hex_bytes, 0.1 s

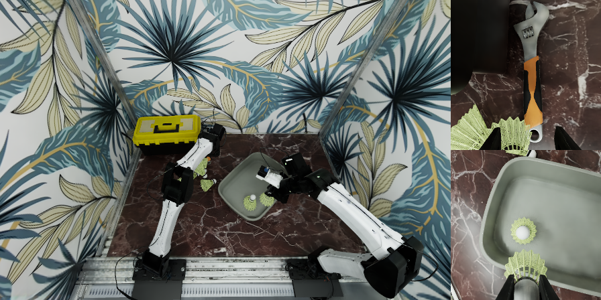R 185 698 340, -46 85 25, 47 0 88, 23. L -82 821 624, -19 88 43, 98 15 12, 46. Camera 897, 1 79 62, 100 -2 0

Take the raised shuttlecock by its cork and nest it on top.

800800800800800800CF98008008008008008007ED
